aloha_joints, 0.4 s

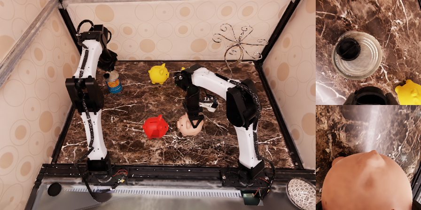R joints 41 121 100 -89 -11 115, 244 -87 91, -39 -5 -92, -91 -15 39, 90. L joints 2 128 133 -76 -1 -57, 497 326 187, 33 2 -94, 82 -50 27, 33. Camera -186 43 841, 56 4 -82, 3 -100 -3
[0.031, 2.225, 2.324, -1.334, -0.009, -1.003, 0.35, 0.717, 2.115, 1.751, -1.553, -0.185, 2.011, 0.94]

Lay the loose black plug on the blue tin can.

[0.034, 2.257, 2.242, -1.220, -0.007, -0.999, 0.24, 0.717, 2.107, 1.772, -1.570, -0.181, 2.011, 1.00]
